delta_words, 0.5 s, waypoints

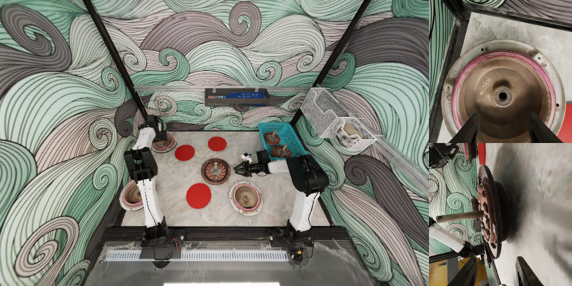R 141 740 400, -95 32 3, 32 95 -1, 40. L -377 692 626, -11 87 48, 97 0 22, 56. Camera 795, 0 76 65, 100 0 0

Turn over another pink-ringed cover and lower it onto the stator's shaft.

R tipaway 0 close 1 L right 1 down 4 near 6 tipnear 1 open 1
